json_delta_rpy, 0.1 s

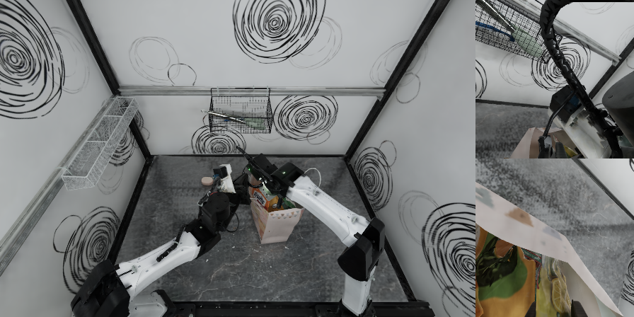R 387 -83 239, 58 -21 -78, 39 -78 50, 22. L 353 38 327, 90 -43 0, -38 -79 49, 4. Camera -75 64 892, 67 0 -74, 0 -100 1

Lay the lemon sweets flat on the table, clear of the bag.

{"right": {"position": {"x": 0.2, "y": -0.4, "z": 0.0}, "grip": 0.17}, "left": {"grip": 0.00}}
